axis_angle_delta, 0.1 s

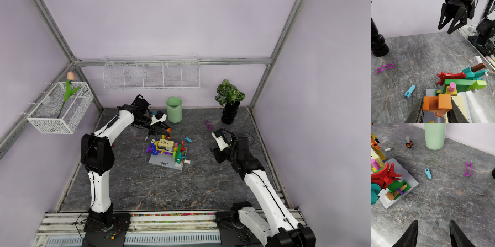R 291 -211 187, 68 41 -61, 52 -86 1, 44. L 384 30 208, -18 -90 -39, -98 20 -2, 28. Camera -117 -55 878, 63 -1 -77, -2 -100 0

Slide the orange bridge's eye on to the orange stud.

right position: 0.0 0.0 0.0; rotation: 0.47 0.65 -0.60 0.1; gripper: 4.3
left position: 0.0 0.2 -0.5; rotation: 0.71 0.70 0.00 1.4; gripper: 0.0
